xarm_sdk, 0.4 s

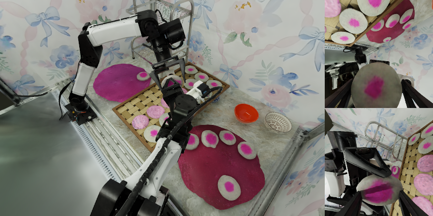R 294 -86 265, 58 81 -2, 33 -26 -91, 66. L 300 -76 266, -26 -75 -61, 78 -53 33, 91. Camera -20 -375 672, 41 46 -79, 74 -67 0
right.set_servo_cartesian([294.0, -85.6, 265.0, -91.6, -24.8, -34.9])
right.set_gripper_position(606)
left.set_servo_cartesian([300.2, -75.9, 266.1, 151.9, 46.3, 34.5])
left.set_gripper_position(839)

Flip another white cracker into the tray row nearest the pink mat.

right.set_servo_cartesian([294.0, -85.6, 265.1, -91.6, -24.8, -34.9])
right.set_gripper_position(490)
left.set_servo_cartesian([300.2, -75.8, 264.4, 152.2, 46.4, 34.6])
left.set_gripper_position(811)
